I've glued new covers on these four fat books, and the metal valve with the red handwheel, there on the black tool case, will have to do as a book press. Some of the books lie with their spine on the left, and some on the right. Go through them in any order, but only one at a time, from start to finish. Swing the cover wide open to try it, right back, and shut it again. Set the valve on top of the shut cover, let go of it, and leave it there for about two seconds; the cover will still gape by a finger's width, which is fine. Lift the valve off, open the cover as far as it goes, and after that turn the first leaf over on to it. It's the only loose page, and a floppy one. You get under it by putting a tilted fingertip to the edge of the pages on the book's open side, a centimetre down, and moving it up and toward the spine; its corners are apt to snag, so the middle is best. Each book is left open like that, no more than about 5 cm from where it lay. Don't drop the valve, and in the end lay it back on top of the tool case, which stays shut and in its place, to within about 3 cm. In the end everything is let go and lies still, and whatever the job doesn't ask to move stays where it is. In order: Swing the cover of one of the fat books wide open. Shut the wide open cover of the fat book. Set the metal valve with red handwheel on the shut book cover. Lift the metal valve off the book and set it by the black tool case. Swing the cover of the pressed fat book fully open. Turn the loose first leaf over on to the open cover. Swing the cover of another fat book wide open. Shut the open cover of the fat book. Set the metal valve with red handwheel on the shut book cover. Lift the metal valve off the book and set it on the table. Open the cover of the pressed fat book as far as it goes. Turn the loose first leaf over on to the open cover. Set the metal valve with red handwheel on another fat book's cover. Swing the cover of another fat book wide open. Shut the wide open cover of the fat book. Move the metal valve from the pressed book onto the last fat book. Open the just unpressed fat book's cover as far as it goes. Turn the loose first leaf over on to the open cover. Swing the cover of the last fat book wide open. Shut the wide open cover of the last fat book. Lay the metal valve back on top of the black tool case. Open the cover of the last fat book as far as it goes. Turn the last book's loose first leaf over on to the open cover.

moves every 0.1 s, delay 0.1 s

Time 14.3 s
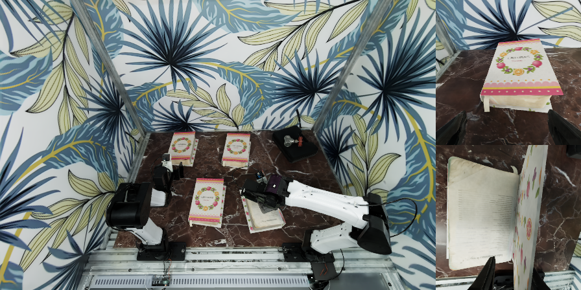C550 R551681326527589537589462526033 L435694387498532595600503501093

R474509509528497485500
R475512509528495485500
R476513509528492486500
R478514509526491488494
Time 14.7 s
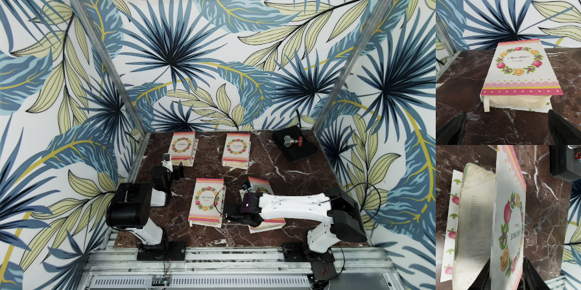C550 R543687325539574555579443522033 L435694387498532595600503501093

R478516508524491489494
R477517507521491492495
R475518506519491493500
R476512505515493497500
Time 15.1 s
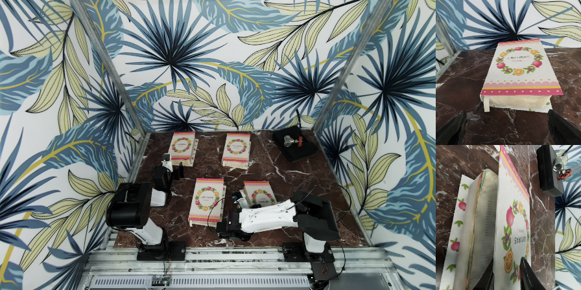C550 R539695325543558569568429518026 L435694387498532595600503501093

R476508505512494500500
R472496504509496505500
R469488503507496507500
R473473502505497512507
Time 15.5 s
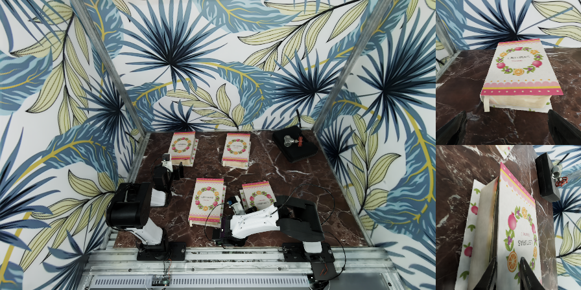C550 R533698325542554573567427515025 L435694387498532595600503501093

R480461501503497515507
R490466501503497512500
R493474501503497508500
R495488500503497501500
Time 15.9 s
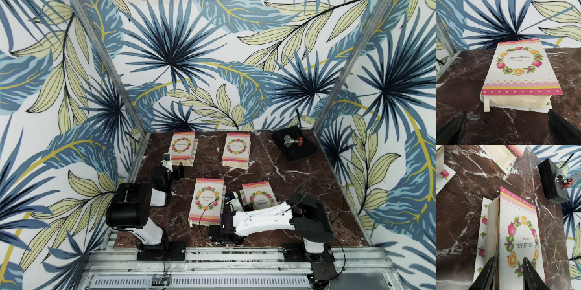C550 R528690325533558574577438514032 L435694387498532595600503501093

R495496500502497498500
R495496500502497498500
R494496500502497498500
R495496501503498499500
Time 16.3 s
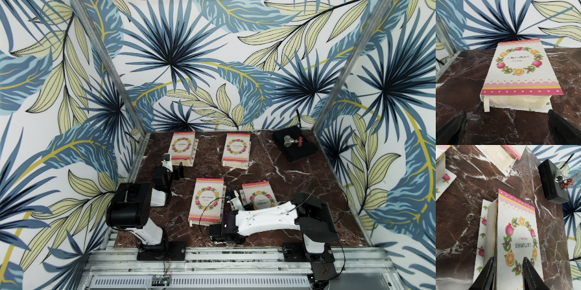C550 R528689325532559574578439515032 L435694387498532595600503501093

R496498502503498499500
R498499503503499499500
R499499502
R499499502
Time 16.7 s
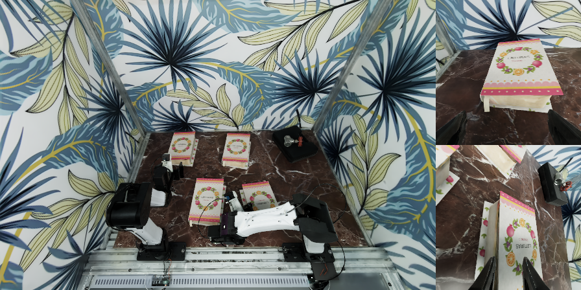C550 R527688325531558575577438515032 L435694387498532595600503501093

hold
hold
hold
hold
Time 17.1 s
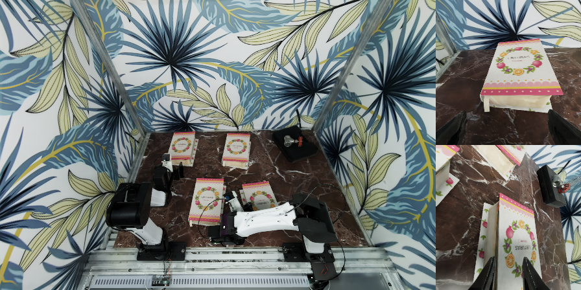C550 R527688325531556576576437515032 L435694387498532595600503501093

R509497511501507505500
R517494523501513510500
R516494522501512510500
R520492527502514514500
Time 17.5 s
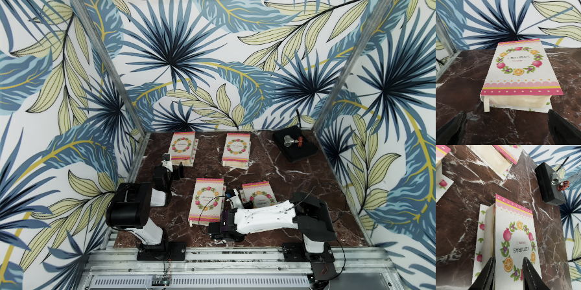C550 R529688329535557575579439510032 L435694387498532595600503501093

R522493528503515516500
R517496521503511513500
R519496525503513515500
R520497527503515516500
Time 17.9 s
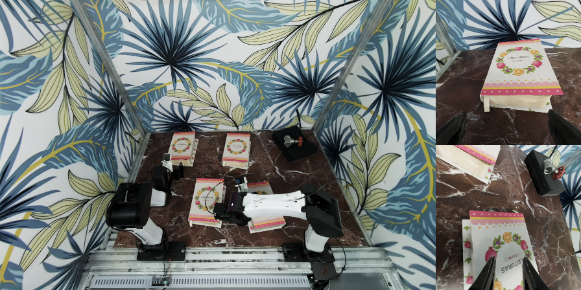C550 R535686337539559570585448496032 L435694387498532595600503501093

R524496532504517519509
R527496535503519520509
R525498534503518521510
R522500533502517521505
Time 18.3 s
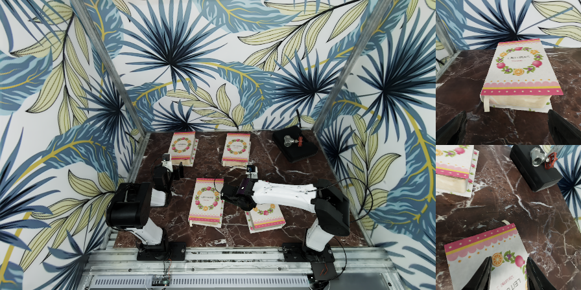C550 R544683348543562566590462477042 L435694387498532595600503501093

R521502532502517521508
R520503532502517522506
R519503532503516523508
R517501534504516523505
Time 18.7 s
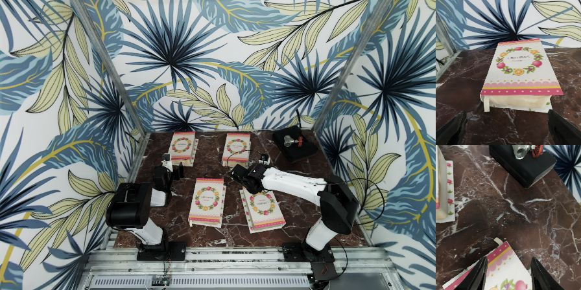C550 R554684358547567557587477456052 L435694387498532595600503501093

R516498535505516524508
R514497537505516524506
R513497539506516525508
R513499540506516524505
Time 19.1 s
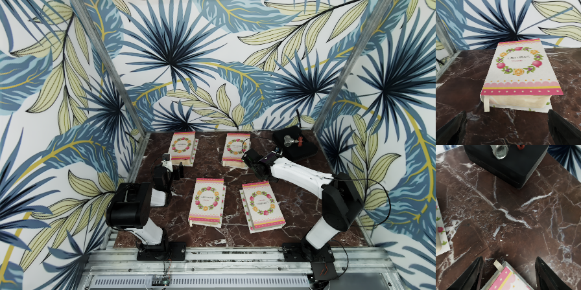C550 R563684368546574550578493438062 L435694387498532595600503501093

R513503539505517524507
R513504540505517524505
R513503540505518524508
R513501540506518524505
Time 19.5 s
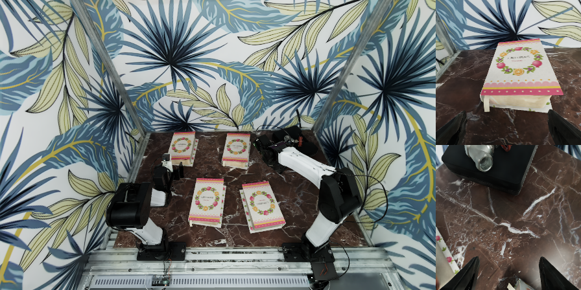C550 R571684379542580542564507423071 L435694387498532595600503501093

R513501540506518524507
R514501539506518523505
R514502539506518523500
R514502538505518523500
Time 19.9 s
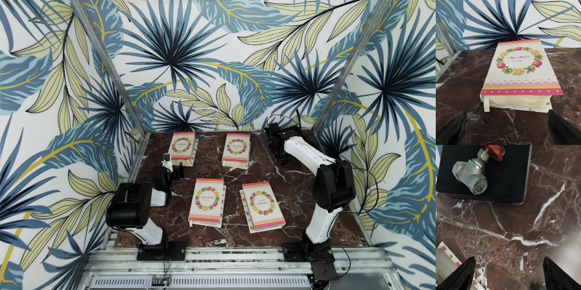C550 R578685391535586538543521412079 L435694387498532595600503501093

R515502538505518523500
R515501538505518523500
R516500537505518522500
R515500536504518522500
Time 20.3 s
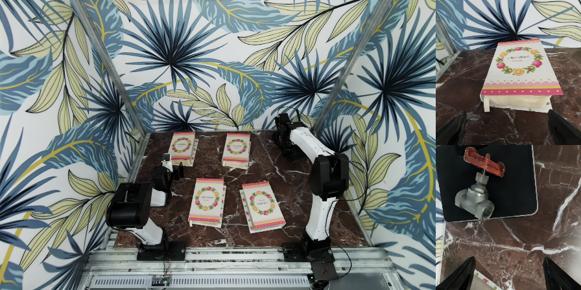C550 R586685403527590534520530407079 L435694387498532595600503501093

R508500525503513517500
R506501521503511516500
R504501518502510515500
R505500521503510514500
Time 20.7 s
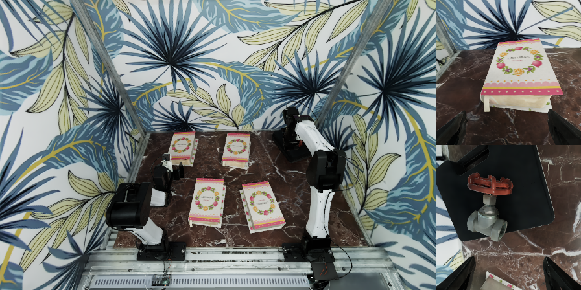C550 R591685411520592532500533406079 L435694387498532595600503501093

R504500519503508512500
R505501513502507510500
R504500512502505510500
R503499513503504509500
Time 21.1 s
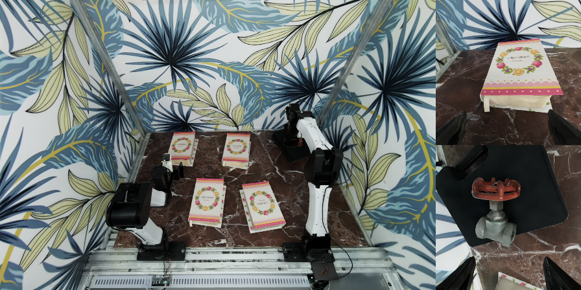C550 R593685416516594531489533406079 L435694387498532595600503501093

R503500513503504508500
R503500513503504508500
R503500513503504508500
R504500513503504508500
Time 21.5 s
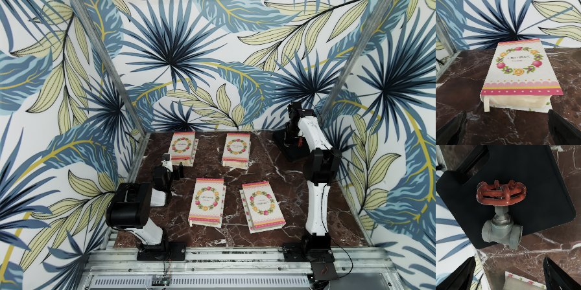C550 R594685418513594531482533407079 L435694387498532595600503501093

R503501510502503507500
R501501507502501505500
R499501505502500505500
R498500505503499504500
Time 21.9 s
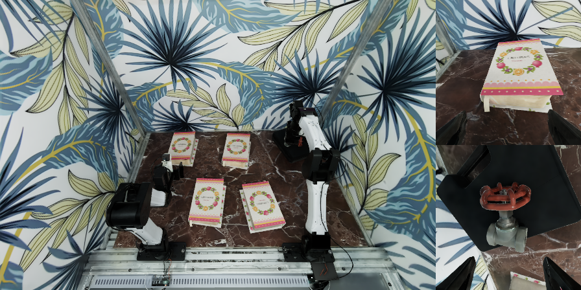C550 R596685420512594531478533408079 L435694387498532595600503501093

R498500506503499504500
R498500506503499504500
R499498506503499503500
R500499505503499502500
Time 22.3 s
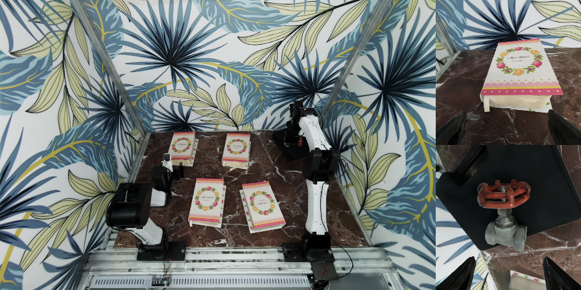C550 R595685420510595531478533408079 L435694387498532595600503501093

R500499503
R500499502
R500494501
R500493501
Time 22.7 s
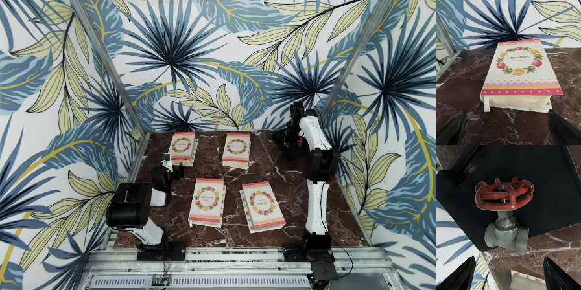C550 R595687421508594532477533408079 L435694387498532595600503501093

R501493500
R501493499
R501494499
R500502503500500500500
R500510507
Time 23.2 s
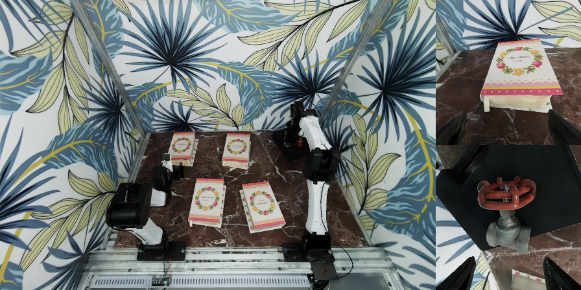C550 R595687421508594533477533409079 L435694387498532595600503501093

R500513508499500500500
R500520509
R500526508497500500500
R500532506496500500500
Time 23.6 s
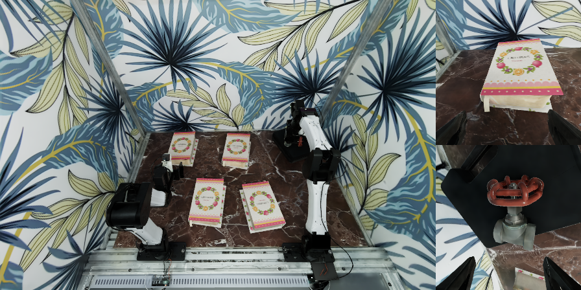C550 R595685423508593535477536410079 L435694387498532595600503501093

R500530505495500500500
R500529505496500500500
R500530504496500500500
R500529504496500500500
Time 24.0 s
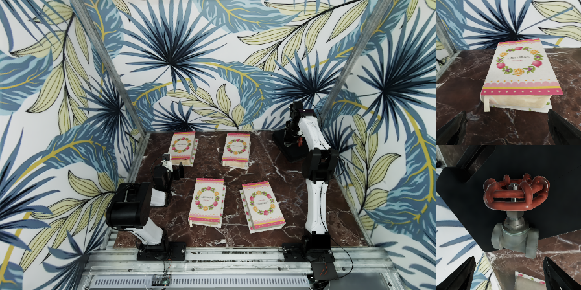C550 R595688424508593535477535409079 L435694387498532595600503501093

R501531504496500500500
R501529503496500500500
R500528501495500500500
R500527500495500500500
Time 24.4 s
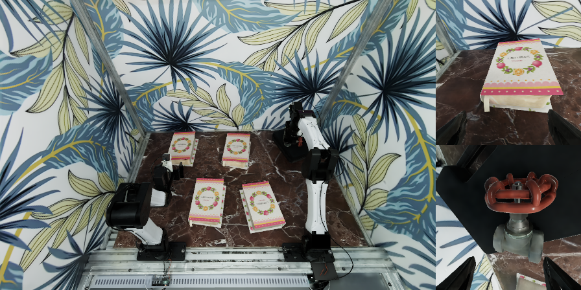C550 R595689425508593536477536410079 L435694387498532595600503501093

R500526500495500500500
R500526500495500500500
R500526499495500500500
R500523499495500500500
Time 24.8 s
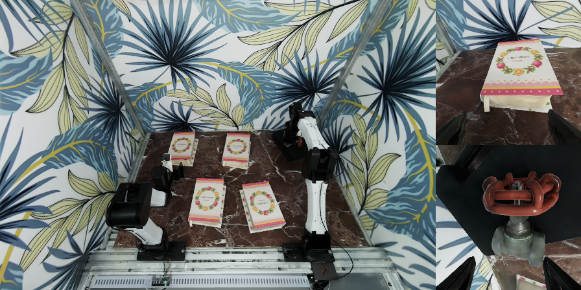C550 R595691426508593535477536409079 L435694387498532595600503501093

R500514499497500500500
R500504500
R500496500
R500496500
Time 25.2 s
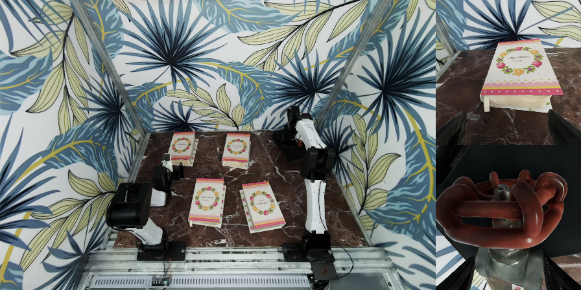C550 R595697425508595531477532408079 L435694387498532595600503501093

R500496500
R500496500
R500496500
R500496500
R500496500
R500496500
R500496500
R501496500501500500460
R501496500500500500460
R501496501501500500460
R500495501501500500460
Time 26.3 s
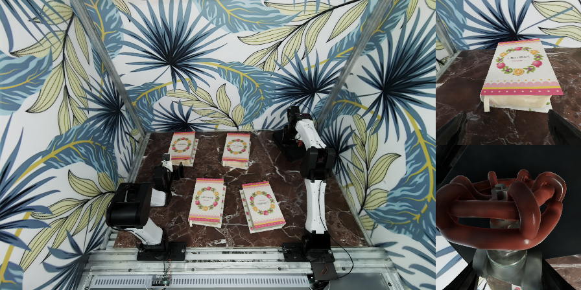C550 R595697425508595531477532408065 L435694387498532595600503501093

R500496501501500500460
R501496501
R500496501
R500496501
R500496501
R500496501
R500496501
R501496501
R500496501
R500496501
R500496501
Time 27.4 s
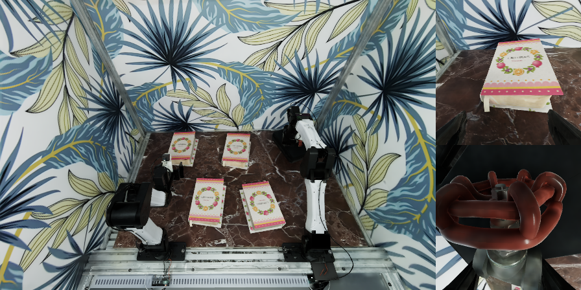C550 R595697425508595530477531408065 L435694387498532595600503501093

R500496502
R500496502
R500496502
R500496502
R500497502
R500489500
R500481497503500499490
R500472493504500499490
R500465489505500499490
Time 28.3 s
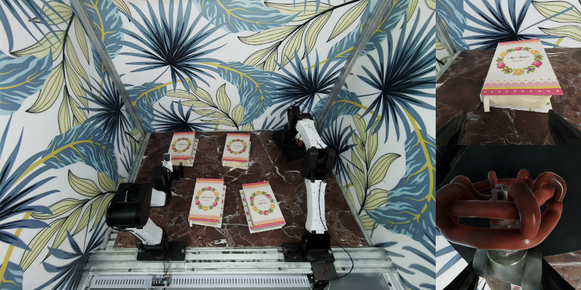C550 R595696424508595530477531408065 L435694387498532595600503501093

R500473490504500499490
R500486494
R500501498
R500510499
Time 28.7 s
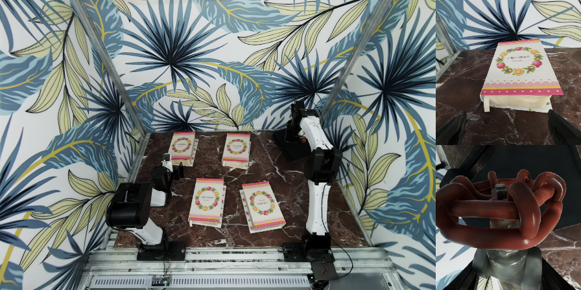C550 R595685422508593536477537410065 L435694387498532595600503501093

R500511499
R500510500
R500508500
R500504502
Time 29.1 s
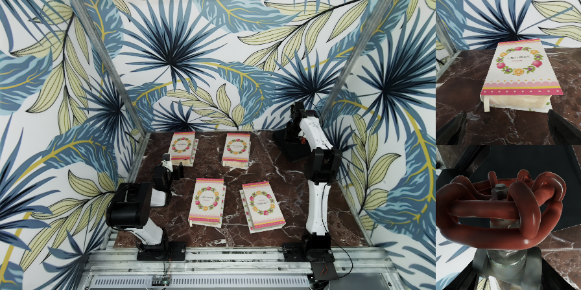C550 R595687421508594534477535409065 L435694387498532595600503501093

R500503502
R500502502
R501502501
R501502500
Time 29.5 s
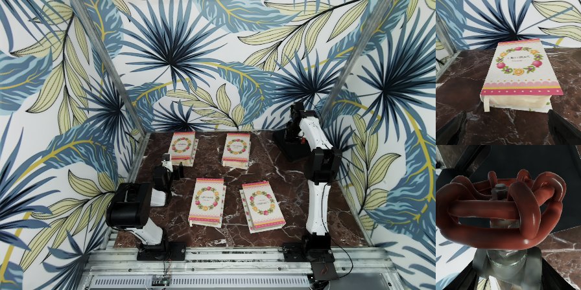C550 R595687422508593535477536409065 L435694387498532595600503501093

R501502500
R501503500
R501503500
R500502500
R500502500
R500502500
R500502500
R493498487499493500490
R486494474500486500490
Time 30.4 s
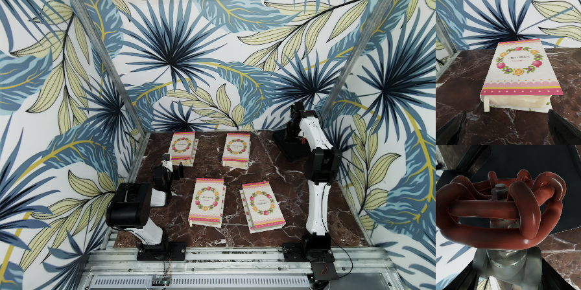C550 R595688422508593535478536409065 L435694387498532595600503501093

R487490474500487501490
R482471474505484502490
R477459480510481503490
R476464477509481503490
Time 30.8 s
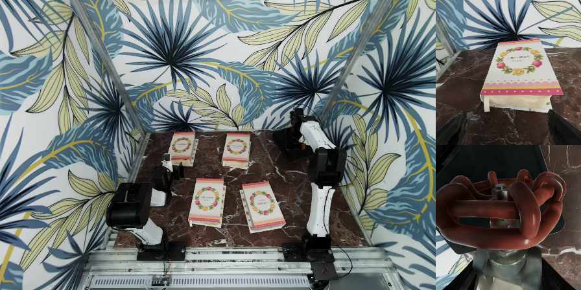C550 R594691412506595529489530405065 L435694387498532595600503501093

R473470472506479504490
R471475471506477504490
R473481472504479504490
R471480469504478504490
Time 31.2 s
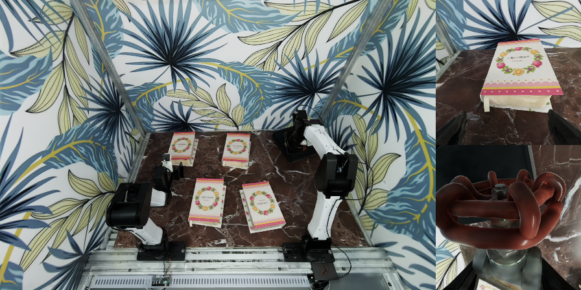C550 R588686402499595532505532405065 L435694387498532595600503501093

R470479468505477505490
R471481469505478505490
R470482466505478505490
R469483466505477505490
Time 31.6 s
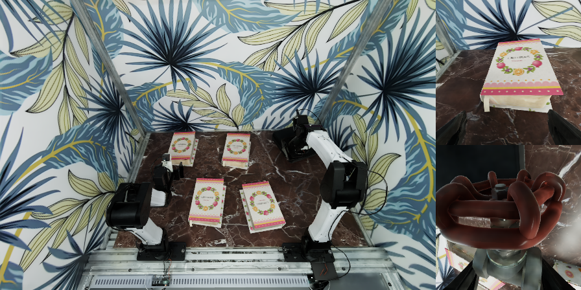C550 R583683391491595531523532408065 L435694387498532595600503501093

R470486467504479505490
R470486465503478505490
R469488463503478505490
R470490462502479505490
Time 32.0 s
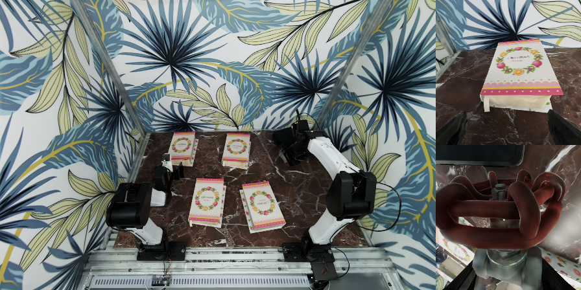C550 R576681381485594531540534415065 L435694387498532595600503501093

R469492459501478506490
R469492459501478506490
R469494458501478506490
R468495456500478506490
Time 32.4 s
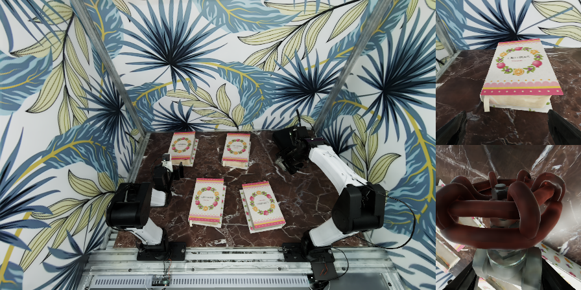C550 R570680369479594528555535424065 L435694387498532595600503501093

R468496456500478506490
R469497456500479506490
R469499455499479506490
R469500454499480507490
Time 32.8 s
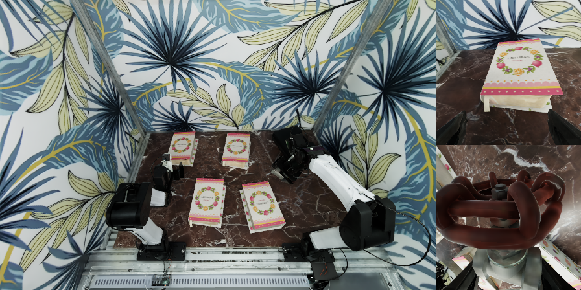C550 R563681356473593523569536437065 L435694387498532595600503501093

R469501454498480507490
R476500466498485507490
R476500466498485506490
R475502464498485506490
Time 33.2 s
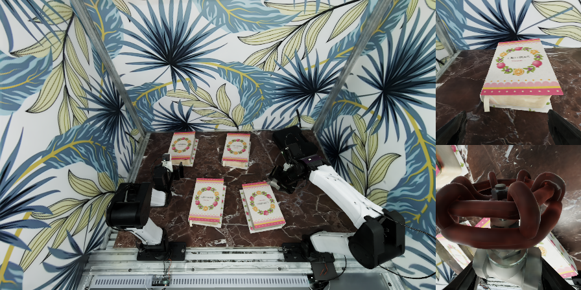C550 R556682345468593518578536450065 L435694387498532595600503501093

R472504458498482506490
R471504456498482506490
R472504458498483507490
R476503465497486507490
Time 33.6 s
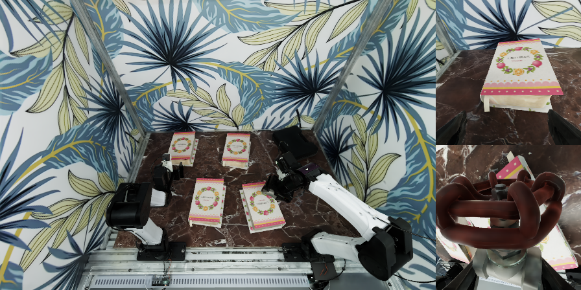C550 R550684333465593512586536464065 L435694387498532595600503501093

R482509476497491506490
R486514485497495506490
R488516489498496506490
R490514493498497506490
